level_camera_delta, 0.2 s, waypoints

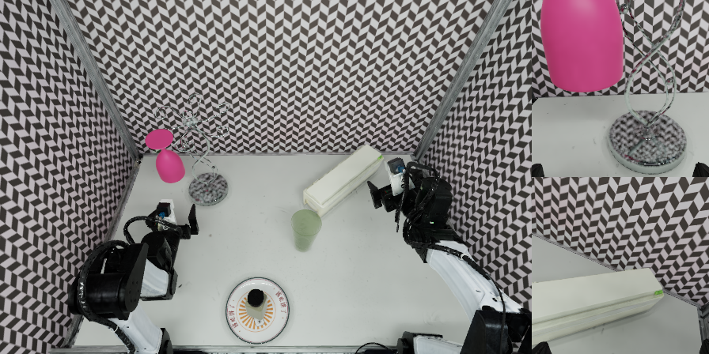R 327 639 519, -17 27 95, 91 -32 26, 94. L -277 744 493, 1 4 100, 100 3 -2, 94. Camera 888, -1 77 64, 100 1 0

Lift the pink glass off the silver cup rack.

R500500500500500500501 L484482520509494499499
